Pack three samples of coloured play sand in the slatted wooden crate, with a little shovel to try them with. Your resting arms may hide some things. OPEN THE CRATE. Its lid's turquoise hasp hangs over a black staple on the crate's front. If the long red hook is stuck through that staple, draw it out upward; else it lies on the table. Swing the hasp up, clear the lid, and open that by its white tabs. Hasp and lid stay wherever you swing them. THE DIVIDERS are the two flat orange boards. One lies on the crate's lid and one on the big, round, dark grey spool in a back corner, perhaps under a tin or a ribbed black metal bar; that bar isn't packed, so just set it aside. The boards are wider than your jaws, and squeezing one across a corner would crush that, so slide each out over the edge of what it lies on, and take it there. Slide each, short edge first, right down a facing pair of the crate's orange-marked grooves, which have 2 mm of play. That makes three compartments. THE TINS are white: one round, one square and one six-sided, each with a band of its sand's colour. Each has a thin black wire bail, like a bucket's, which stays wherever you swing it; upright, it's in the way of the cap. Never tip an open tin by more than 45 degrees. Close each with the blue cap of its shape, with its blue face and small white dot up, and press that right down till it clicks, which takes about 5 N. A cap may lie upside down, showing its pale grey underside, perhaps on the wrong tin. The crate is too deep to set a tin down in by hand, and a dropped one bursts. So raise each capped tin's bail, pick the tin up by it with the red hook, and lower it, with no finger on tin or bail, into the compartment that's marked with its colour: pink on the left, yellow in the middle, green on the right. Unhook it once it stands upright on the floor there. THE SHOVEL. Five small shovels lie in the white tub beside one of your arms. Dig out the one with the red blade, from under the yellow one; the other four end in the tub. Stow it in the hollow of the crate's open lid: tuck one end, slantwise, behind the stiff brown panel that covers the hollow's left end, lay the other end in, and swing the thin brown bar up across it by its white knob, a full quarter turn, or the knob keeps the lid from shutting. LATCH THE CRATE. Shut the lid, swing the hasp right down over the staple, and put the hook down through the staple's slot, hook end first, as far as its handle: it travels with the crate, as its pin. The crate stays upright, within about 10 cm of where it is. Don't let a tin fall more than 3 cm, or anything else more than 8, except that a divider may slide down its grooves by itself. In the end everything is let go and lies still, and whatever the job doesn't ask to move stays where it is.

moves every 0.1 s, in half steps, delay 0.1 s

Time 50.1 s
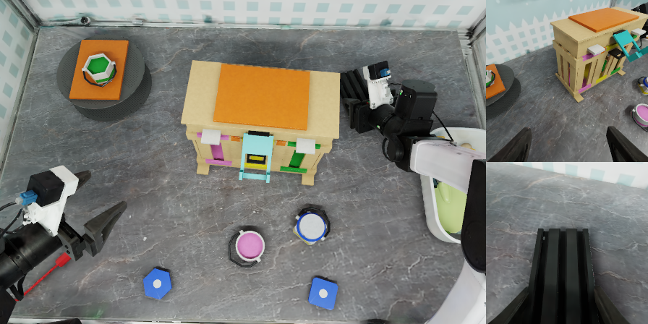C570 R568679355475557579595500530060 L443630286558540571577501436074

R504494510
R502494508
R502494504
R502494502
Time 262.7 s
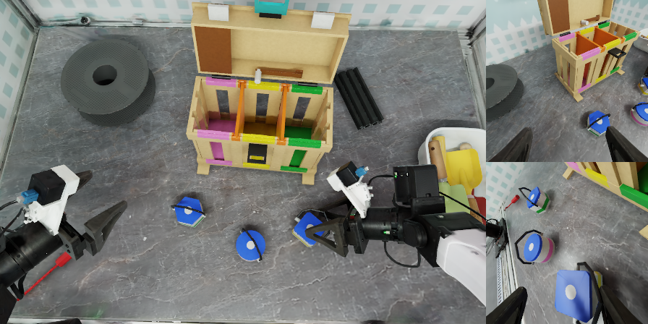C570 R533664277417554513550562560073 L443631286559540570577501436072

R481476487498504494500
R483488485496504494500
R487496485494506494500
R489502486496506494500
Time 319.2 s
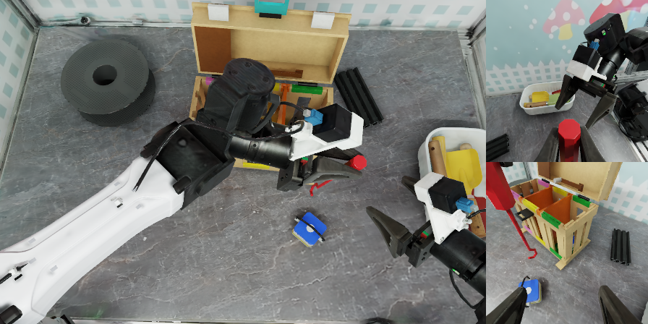C570 R557631283446540574581499559074 L539610288595520477477502403018

L511536481498520496490
L511538483496520496490
L511542485494518498490
L512544489494516500490
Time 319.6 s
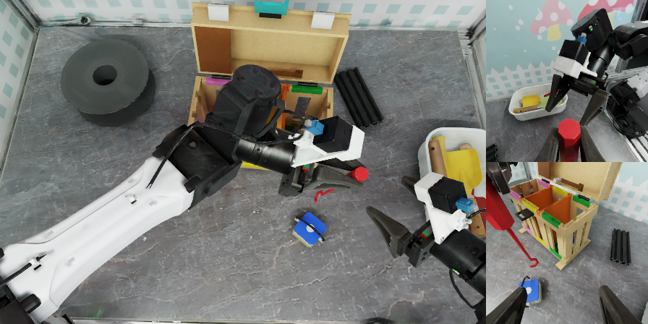C570 R557631283446540574581499559074 L540613285594518470469503405018

L510542490494514500490
L510538490496514500490
L508538490496514500490
L508536492496512500490
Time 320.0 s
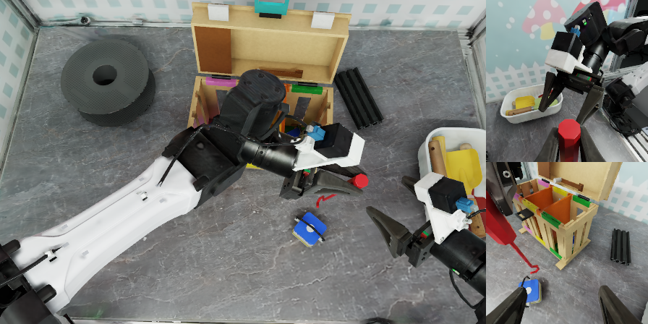C570 R557631283446540574581499559074 L540616284592517465464503407018

L506532496494508500490
L506528498494506500490
L506526500494506502490
L506524500494506502490
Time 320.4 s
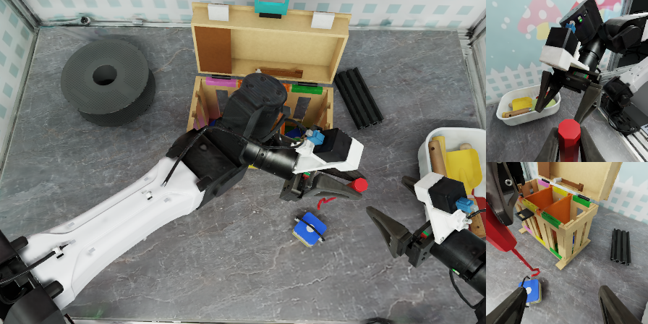C570 R557631283446540574581499559074 L541616283592516464463504407018

L506524500494504502490
L506520502494504502490
L502508500
hold
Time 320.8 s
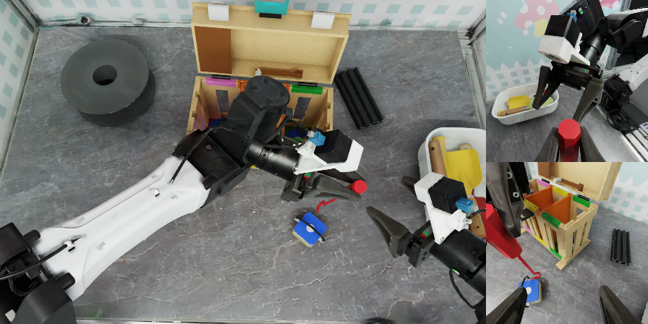C570 R557631283446540574581499559074 L541620283591516462461501408018

L500496500
L500496502
L500496502
L500496502
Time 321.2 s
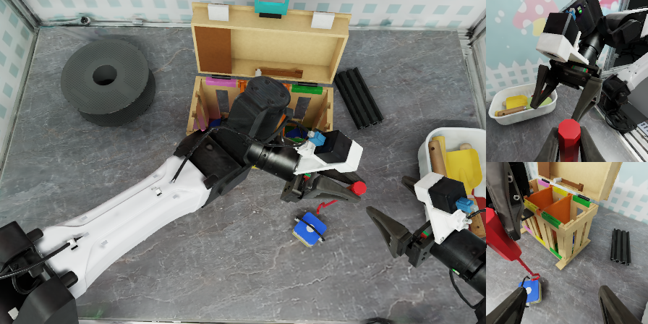C570 R557631283446540574581499559074 L541620283591516461461500408018

L500496502
L500496502
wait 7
L498510490502498500490
L493522480504498498490
L493522480
L491520474
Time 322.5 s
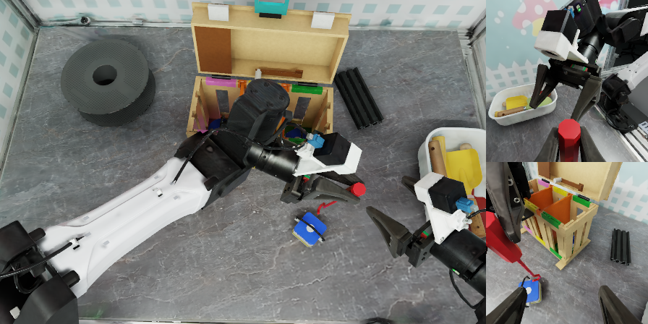C570 R557631283446540574581499559074 L541624281590516460460499408018

L491502476504496498490
L487500475504496498490
L489494478504496498490
L489488480506496496490
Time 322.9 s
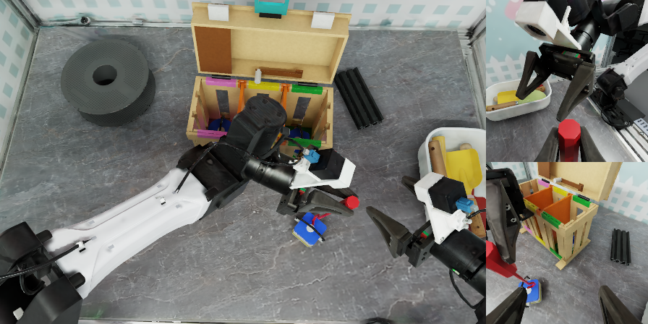C570 R557631283446540574581499559074 L540627278590516460460498409018

L489486480506496498490
L487488479504496498490
L487486479
L487488479
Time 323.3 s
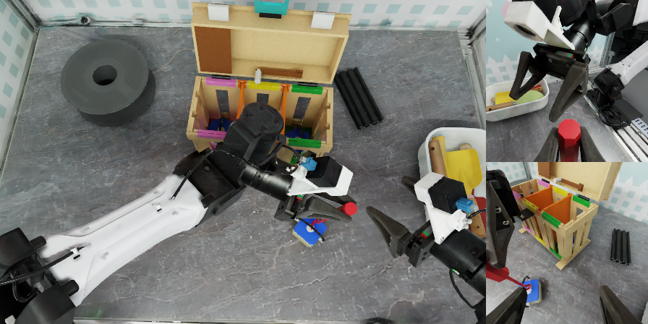C570 R557631283446540574581499559074 L539626276590516460459499409018

L489490484
L494490490
L494490494
L494490494
